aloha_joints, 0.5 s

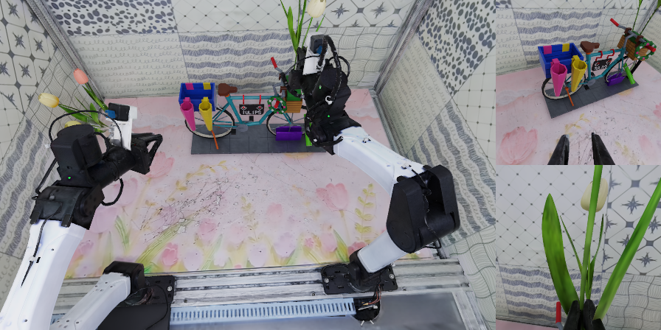R joints 19 90 68 32 13 -3, 494 -164 386, 98 13 14, 13 -99 1, 2. L joints -10 48 55 -30 19 0, 289 207 320, 79 -47 -39, -45 -88 16, 18. Camera -117 2 858, 51 -2 -86, -5 -100 -1
[-0.167, 0.840, 0.954, -0.516, 0.339, -0.001, 0.20, 0.331, 1.570, 1.181, 0.561, 0.222, -0.049, 0.02]

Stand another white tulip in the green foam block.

[-0.167, 0.840, 0.954, -0.516, 0.339, -0.001, 0.22, 0.327, 1.578, 1.165, 0.578, 0.221, -0.029, 0.00]
